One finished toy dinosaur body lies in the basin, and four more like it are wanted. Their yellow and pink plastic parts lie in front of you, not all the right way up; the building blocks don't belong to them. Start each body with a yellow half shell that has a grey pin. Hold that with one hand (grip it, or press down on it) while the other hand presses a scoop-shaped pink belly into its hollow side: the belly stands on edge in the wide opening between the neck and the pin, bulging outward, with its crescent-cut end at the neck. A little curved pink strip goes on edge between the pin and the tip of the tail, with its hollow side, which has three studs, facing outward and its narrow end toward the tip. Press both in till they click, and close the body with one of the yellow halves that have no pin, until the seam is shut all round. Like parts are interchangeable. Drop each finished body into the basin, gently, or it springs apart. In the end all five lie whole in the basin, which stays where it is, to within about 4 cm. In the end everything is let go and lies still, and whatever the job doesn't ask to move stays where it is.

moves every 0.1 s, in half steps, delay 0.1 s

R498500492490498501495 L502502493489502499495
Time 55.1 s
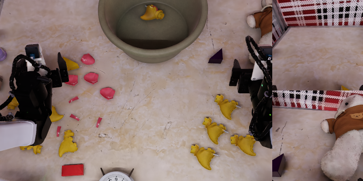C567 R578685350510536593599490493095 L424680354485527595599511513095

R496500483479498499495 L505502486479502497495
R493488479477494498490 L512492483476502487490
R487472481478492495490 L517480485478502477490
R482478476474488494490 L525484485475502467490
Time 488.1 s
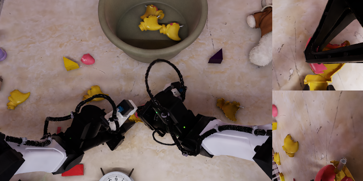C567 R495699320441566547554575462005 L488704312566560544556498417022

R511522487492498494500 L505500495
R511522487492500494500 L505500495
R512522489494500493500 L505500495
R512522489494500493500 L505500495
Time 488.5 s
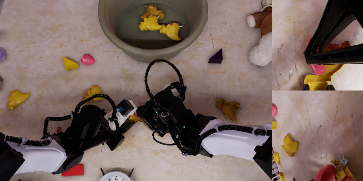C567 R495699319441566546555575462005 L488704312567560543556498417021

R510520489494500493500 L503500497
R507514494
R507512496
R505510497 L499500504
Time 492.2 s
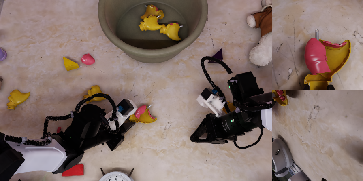C567 R532696298429569485568573511014 L488704312567561543556497417021

R486506598547476531500
R472502577534484522500
R471484557529492515500
R477474549526496512500
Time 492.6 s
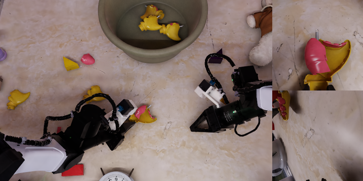C567 R532702306422561483557579524014 L488704312567561543556497417021

R483470546525498510500
R486472543523498509500
R486472543523498509500
R486472543521500509500
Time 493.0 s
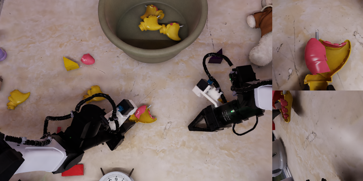C567 R531702307422560484555579526014 L488704312567561543556497417021

R488476536518500508500
R493482522514500505500
R497488511507500502500
R498490507
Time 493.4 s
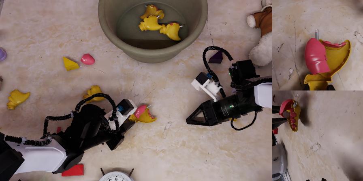C567 R530700311420558488553579532014 L487704312566561543556497417021

R499492504
R500494502
hold
hold
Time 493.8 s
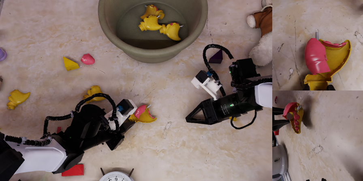C567 R530699312419558489552579534014 L487704312566561543556497418021

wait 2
L502496500507502511500
L504494499512504522500
L503494497517506533500
L498504499516504539500
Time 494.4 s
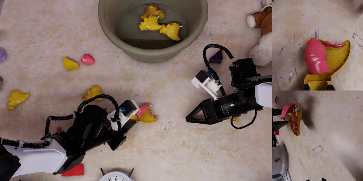C567 R530699312419558489552579533014 L489702312565561545555503416021

L489518497516502546500
L484528496514502548500
L481526497509500537500
L480522501504498526500
